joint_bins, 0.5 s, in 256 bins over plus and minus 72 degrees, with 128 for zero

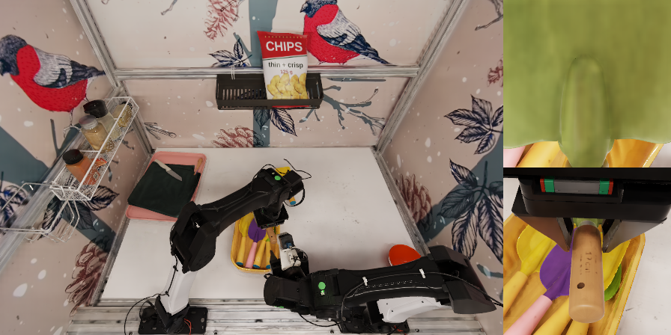R joints 89 78 46 -28 57 54, 154 -22 155, 85 23 -48, 27 -96 1, 45. L joints -50 117 107 -79 -3 -66, 259 9 124, 4 4 -100, 28 -96 -2, 23. Camera -130 61 874, 65 0 -76, 0 -100 -1

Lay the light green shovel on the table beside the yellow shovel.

128 128 128 128 128 128 134 128 128 128 128 128 128 0
